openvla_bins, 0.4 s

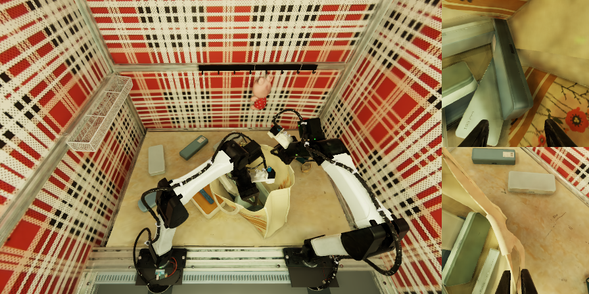R 224 17 752, -47 7 88, 66 -63 41, 9. L 122 197 697, 40 81 43, 10 43 -90, 51. Camera 886, -1 -63 -77

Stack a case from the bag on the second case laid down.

128 128 128 128 128 128 0 128 130 129 127 128 128 141
